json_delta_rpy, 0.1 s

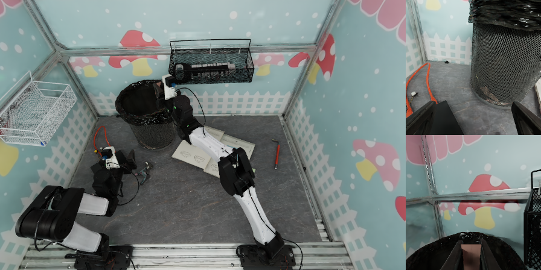R 560 114 369, 78 56 28, 60 -79 -10, 17. L 374 290 143, 100 2 -7, 3 -99 10, 93. Camera -115 -62 882, 63 -1 -78, -1 -100 0

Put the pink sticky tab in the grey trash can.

{"right": {"position": {"x": 0.7, "y": 4.7, "z": -0.6}, "rotation": {"roll": -0.5, "pitch": -0.2, "yaw": 0.1}, "grip": 0.13}, "left": {"grip": 1.00}}
